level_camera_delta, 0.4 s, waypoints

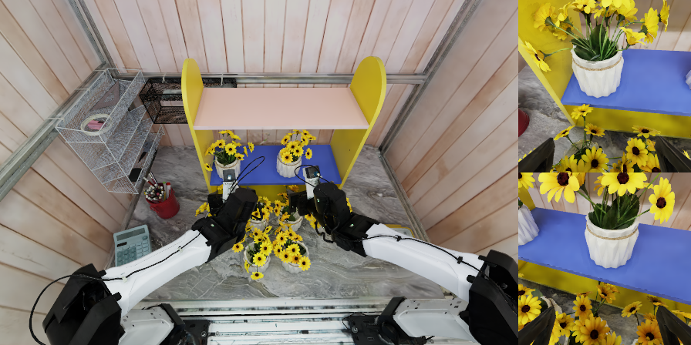R 143 597 420, -26 42 87, 96 -1 29, 94. L -84 590 404, -12 41 90, 99 0 13, 93. Camera 802, 0 77 64, 100 0 0

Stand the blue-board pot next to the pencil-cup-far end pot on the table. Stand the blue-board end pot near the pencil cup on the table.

R497491520503502501501 L493495518503491501501
